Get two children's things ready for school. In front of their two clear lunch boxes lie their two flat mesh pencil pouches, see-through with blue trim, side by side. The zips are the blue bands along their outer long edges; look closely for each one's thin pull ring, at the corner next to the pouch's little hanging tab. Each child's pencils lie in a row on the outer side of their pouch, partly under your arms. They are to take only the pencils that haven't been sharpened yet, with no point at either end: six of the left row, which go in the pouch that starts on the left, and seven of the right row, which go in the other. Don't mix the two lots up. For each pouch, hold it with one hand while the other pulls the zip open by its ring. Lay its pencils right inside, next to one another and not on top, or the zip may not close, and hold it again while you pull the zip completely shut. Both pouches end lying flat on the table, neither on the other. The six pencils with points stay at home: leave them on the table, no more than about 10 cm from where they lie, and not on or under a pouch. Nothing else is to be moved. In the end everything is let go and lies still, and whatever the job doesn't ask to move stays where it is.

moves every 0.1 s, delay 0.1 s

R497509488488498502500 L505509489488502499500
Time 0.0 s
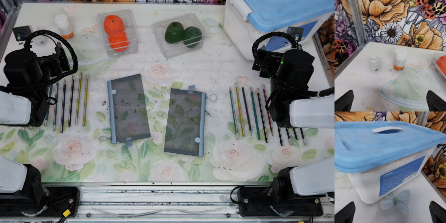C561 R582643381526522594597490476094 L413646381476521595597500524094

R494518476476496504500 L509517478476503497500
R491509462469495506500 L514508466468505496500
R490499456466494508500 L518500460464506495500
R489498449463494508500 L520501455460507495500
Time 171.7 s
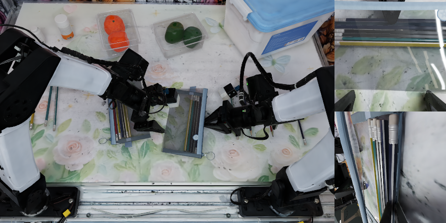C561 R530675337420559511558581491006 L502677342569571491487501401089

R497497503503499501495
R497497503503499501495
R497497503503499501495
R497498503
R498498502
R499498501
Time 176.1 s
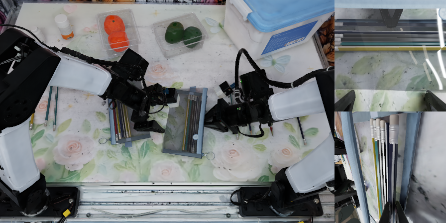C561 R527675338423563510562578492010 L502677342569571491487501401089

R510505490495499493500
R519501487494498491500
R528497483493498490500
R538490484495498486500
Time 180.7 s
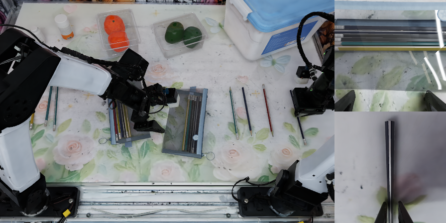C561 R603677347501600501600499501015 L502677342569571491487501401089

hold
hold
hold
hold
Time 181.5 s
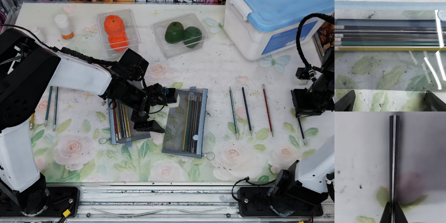C561 R603677346501600500600499501006 L502677342569571491487501401089

R500500499500500500495
R495489496499501503495
R491478492497502505495
R471474494500503514495
R453471498503504521495
R435470501507506529495
R421471502507506535495
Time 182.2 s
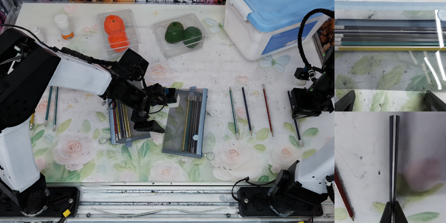C561 R596673344490599499599510498006 L502677342569571491487501401089

R415474500508507538495
R414477500508507540495
R415478503509507540495
R416479509510508540495
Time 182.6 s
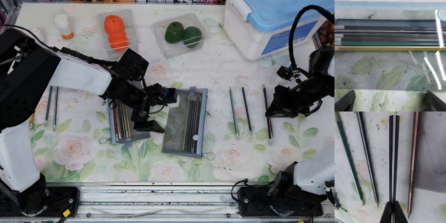C561 R573669342458591504590542494006 L502677342569571491487501401089

R417480509510507539495
R418481507510506539495
R431484507509505534495
R443485509509504528495
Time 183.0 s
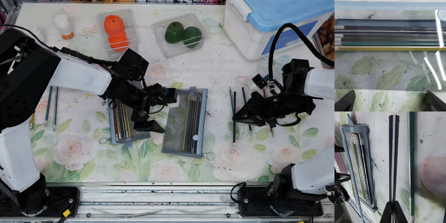C561 R549670338431572508571570491006 L502677342569571491487501401089

R455491517509504518495
R461496521509503510495
R466498519508501507495
R470501515506500505495
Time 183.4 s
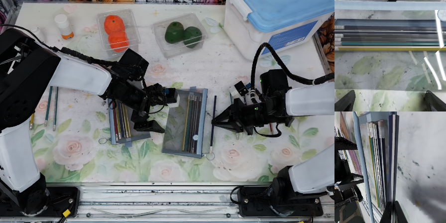C561 R535672337421561511560579490006 L502677342569571491487501401089

R479503509505500504495
R485504506504499502495
R493502505503500502495
R496500505503499502495
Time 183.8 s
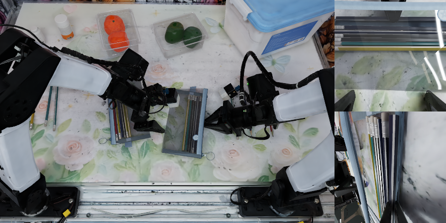C561 R530675337420559510558581490006 L502677342569571491487501401089

R497497505503499502495
R497497504503499501495
R498497504503499501495
R498497504503499501495
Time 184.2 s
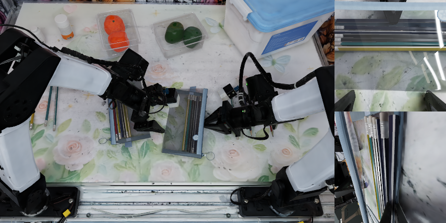C561 R529675337419558510558581491006 L502677342569571491487501401089

R498497504503499501495
R498497504503499501495
R498497504503499501495
R498498504
R498498503
R499498503
R499498502
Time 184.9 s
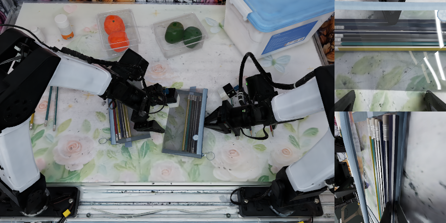C561 R529675337419558510557582492006 L502677342569571491487501401089

R499498501
R499498501
R499498501
R499499501
hold
R500499502
R500499501
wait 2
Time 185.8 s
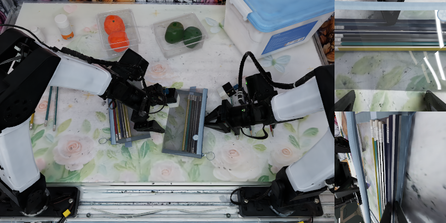C561 R529675338419558511557582493006 L502677342569571491487501401089

hold
R497500502500501500495
R493501503501502500495
R491501502
R491502501
R496506496496502498495
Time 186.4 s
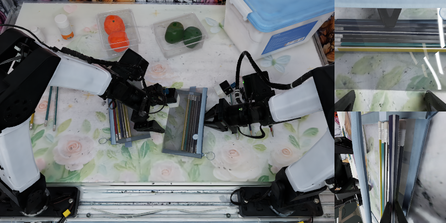C561 R526674339419557512557582496006 L502677342569571491487501401089

R500509492495501497495
R505507491494501496495
R509505491494501494495
R507502494496501494495
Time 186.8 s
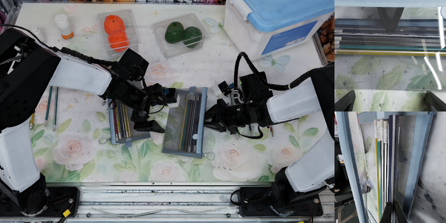C561 R526675338420559511558581494006 L502677342569571491487501401089

R504498498499501495495
R502498500499501497495
hold
hold
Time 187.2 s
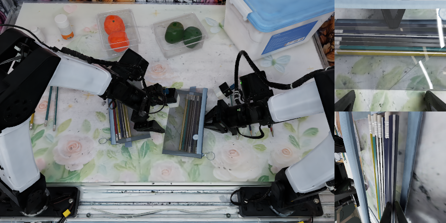C561 R527675337422562510561579492006 L502677342569571491487501401089

hold
hold
hold
hold
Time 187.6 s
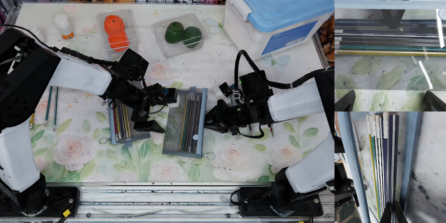C561 R527675337422562510562578492006 L502677342569571491487501401090

hold
hold
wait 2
R501502499500500499514
R503503497499500497505
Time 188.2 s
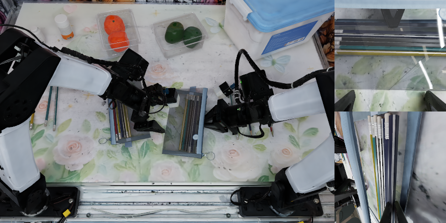C561 R527675337423563510562578492007 L502677342569571491487501401090

R506504494497499495500
R511506491496499493500
R519501487495498492500
R527497484494497492500
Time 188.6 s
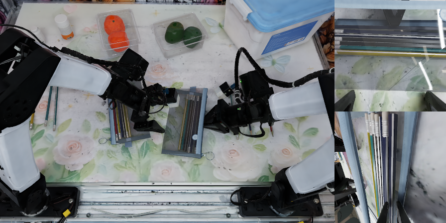C561 R528675336425565508565576492011 L502677342569571492487501401090

R538491486492501488500 L497496499499500501500
R545489487490504484500 L493493498498499501500
R536492476489507473500 L493486498498498502500
R524498465488509464500 L494478499
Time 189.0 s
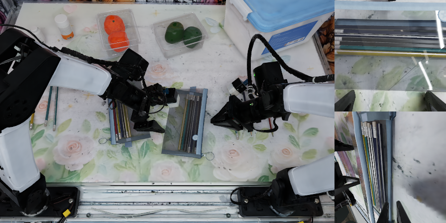C561 R538670337433574510573568487011 L502677342569572491487500401090

R513503453488508457500 L501473501
R513506452489510454500 L509469507503498498500
R513508456491511454500 L512471507506499496500
R512509458494511455500 L510474504507500495500
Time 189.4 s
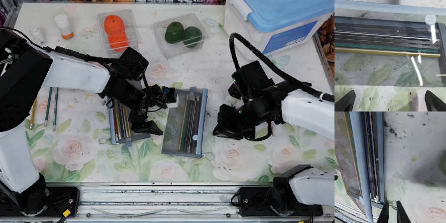C561 R536667324464593505592537488011 L501674339567573487487494401090

R506510466496507465500 L506479505507500496500
R502511473496503473500 L503483507506499497500
R507509486497504483500 L502487508505499497500
R509506495499505489500 L501488508505499498500
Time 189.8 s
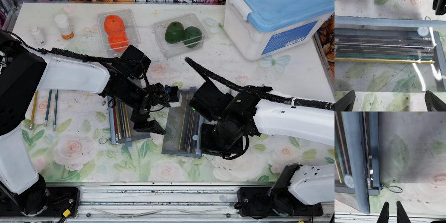C561 R532669312492600501599508491011 L503671338568572488486496401090

R511504499500505493500 L501488508505499498500
R510504500500504494500 L501488508505499498500
R509504500500503494500 L501489507505499498500
R509504499499502494500 L501492506504499498500
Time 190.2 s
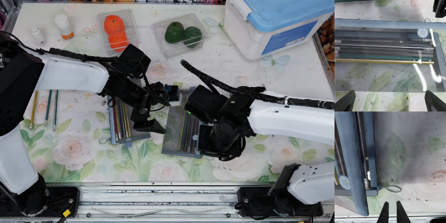C561 R532669312495600501599505489011 L503670338569572489486498401090

R508504499499502495500 L501497505
R505502499499501497500 L501500503
R502501500 L501501502
hold
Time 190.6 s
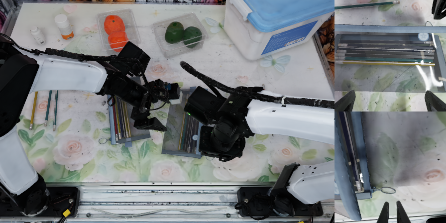C561 R534670311500600501599500487011 L503668339570571491487501401090

hold
hold
L499502499
L499502499
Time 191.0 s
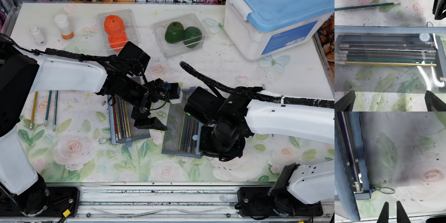C561 R534670311500600500599500487011 L503668340570571492487502401090

hold
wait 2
R499502502501501501505 L514502498500499500500
R499504504502502502505 L528502497501498499500
R498509504502502502500 L526509497502499498500
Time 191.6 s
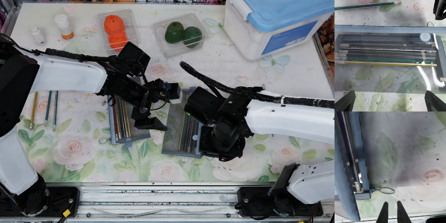C561 R534670312500600501599500487013 L504668339570571492488501401090

R499514503 L519516499502501498500
R502517500 L507520505
R504517499 L499523507
R504514499500501500500 L494525503499499501500
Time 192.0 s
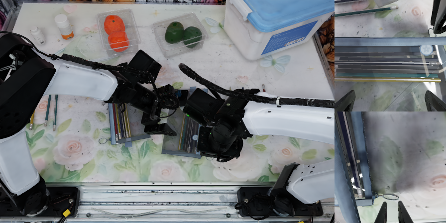C561 R533673312499600502599502486015 L510672337571570492486503401090

R504512499 L492526502498498502500
R505511498499501499500 L493521501498499503500
R506510497 L493517500498499503500
R506508497 L493517500498499504500
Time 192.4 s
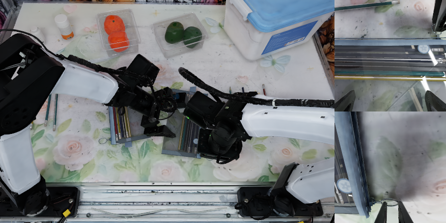C561 R534675312499600502599502486015 L510675338572569492486503401090

R505507497 L493517500498499504500
R505506497 L493517500498499504500
R505505497 L493516500499499505500
R505505497 L493515500499499505500
